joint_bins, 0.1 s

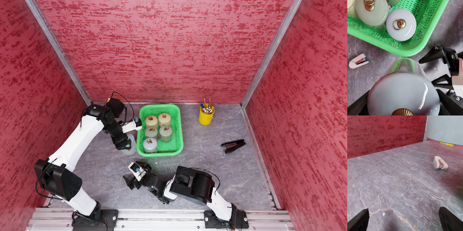R joints 70 125 47 64 15 5, 211 164 67, 56 80 -23, 82 -57 0, 89. L joints -17 97 98 -83 11 43, 304 179 219, 7 -22 -97, -88 -48 5, 82. Camera -96 -51 923, 62 0 -78, 1 -100 1

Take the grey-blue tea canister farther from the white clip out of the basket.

128 128 128 128 128 128 255 133 125 116 134 129 139 118
